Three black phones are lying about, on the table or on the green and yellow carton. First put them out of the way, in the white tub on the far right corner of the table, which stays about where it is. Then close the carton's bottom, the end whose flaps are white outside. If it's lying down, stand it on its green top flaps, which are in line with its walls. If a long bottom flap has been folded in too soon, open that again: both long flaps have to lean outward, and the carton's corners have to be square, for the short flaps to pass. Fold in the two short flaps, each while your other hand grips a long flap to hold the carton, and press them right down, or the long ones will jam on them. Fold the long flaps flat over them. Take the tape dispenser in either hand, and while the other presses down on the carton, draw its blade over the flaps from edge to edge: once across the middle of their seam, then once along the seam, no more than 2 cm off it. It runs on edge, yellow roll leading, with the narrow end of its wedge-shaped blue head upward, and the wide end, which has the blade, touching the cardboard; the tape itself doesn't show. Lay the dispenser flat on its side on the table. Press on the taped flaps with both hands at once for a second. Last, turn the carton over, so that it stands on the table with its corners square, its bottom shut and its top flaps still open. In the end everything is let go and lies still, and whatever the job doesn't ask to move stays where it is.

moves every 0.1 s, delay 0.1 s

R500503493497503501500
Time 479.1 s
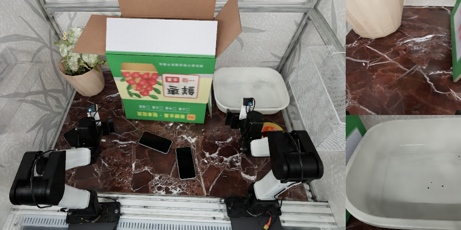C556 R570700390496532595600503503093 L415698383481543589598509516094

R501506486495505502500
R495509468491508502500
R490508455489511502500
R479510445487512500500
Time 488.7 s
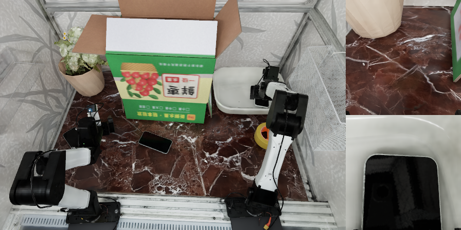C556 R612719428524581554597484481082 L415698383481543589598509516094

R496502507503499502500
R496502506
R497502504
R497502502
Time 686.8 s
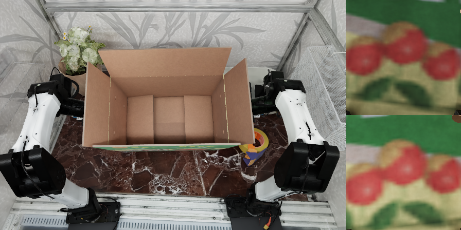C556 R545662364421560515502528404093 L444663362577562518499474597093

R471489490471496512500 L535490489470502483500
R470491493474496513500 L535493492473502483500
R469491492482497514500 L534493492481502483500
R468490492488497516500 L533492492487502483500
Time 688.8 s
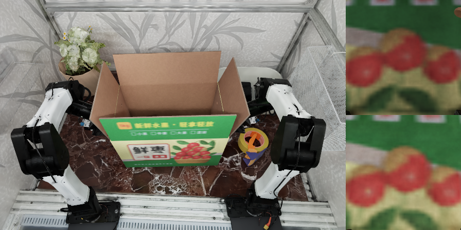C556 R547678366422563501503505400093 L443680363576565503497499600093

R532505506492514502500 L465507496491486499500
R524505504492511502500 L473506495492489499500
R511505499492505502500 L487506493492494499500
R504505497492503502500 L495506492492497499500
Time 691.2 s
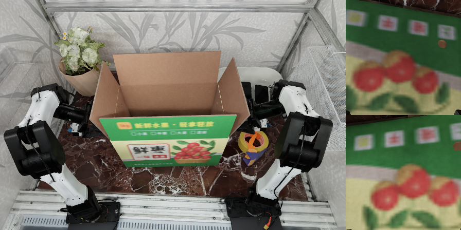C556 R558680368422562508488498401093 L431682362576565509483507598093

hold
hold
hold
hold
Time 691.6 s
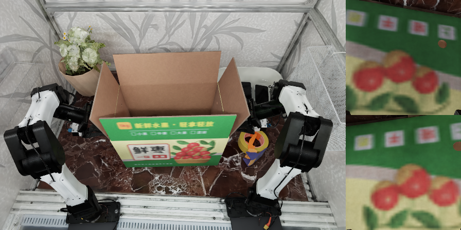C556 R558680368422562508488498401093 L431682362576565509482507598093

hold
hold
hold
hold
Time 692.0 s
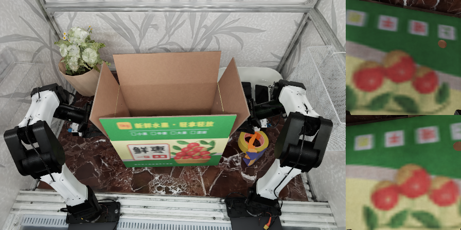C556 R558680368422562508488498401093 L431682362576565509482507598093

done
